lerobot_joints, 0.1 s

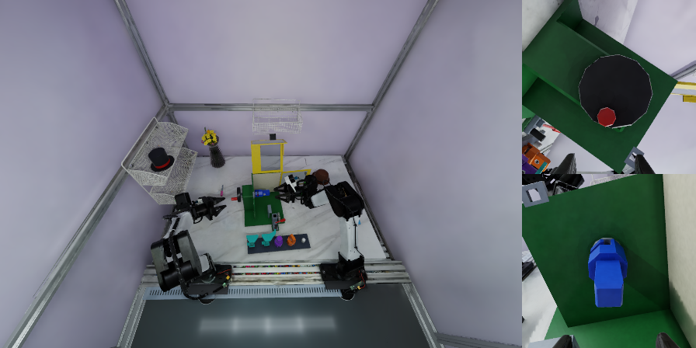R joints 17 126 56 64 -76 6, 363 -20 113, -6 100 -3, 98 5 -21, 50. L joints 23 75 35 -21 69 -61, 288 255 149, 53 -79 -31, 57 6 82, 37. Camera -126 80 892, 62 -2 -78, -2 -100 1
{"right_j1.pos": 17.1, "right_j2.pos": 125.8, "right_j3.pos": 56.3, "right_j4.pos": 63.5, "right_j5.pos": -76.3, "right_j6.pos": 5.8, "right_grip.pos": 53, "left_j1.pos": 23.3, "left_j2.pos": 74.9, "left_j3.pos": 35.4, "left_j4.pos": -21.1, "left_j5.pos": 68.9, "left_j6.pos": -61.0, "left_grip.pos": 39}

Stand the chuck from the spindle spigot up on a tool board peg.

{"right_j1.pos": 17.1, "right_j2.pos": 126.1, "right_j3.pos": 57.2, "right_j4.pos": 68.4, "right_j5.pos": -76.9, "right_j6.pos": 7.7, "right_grip.pos": 52, "left_j1.pos": 23.3, "left_j2.pos": 74.9, "left_j3.pos": 35.4, "left_j4.pos": -21.1, "left_j5.pos": 68.9, "left_j6.pos": -61.0, "left_grip.pos": 40}
